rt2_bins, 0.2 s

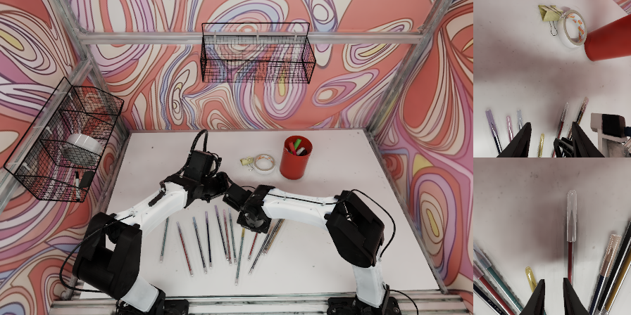R 261 3 38, 22 -2 -98, -35 -94 -6, 18. L 356 94 132, 44 -50 -74, 1 -83 56, 43. Camera -117 64 875, 63 -1 -78, -1 -100 0

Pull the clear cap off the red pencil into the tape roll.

0 128 128 128 128 128 128 205 128 128 128 128 128 128 134
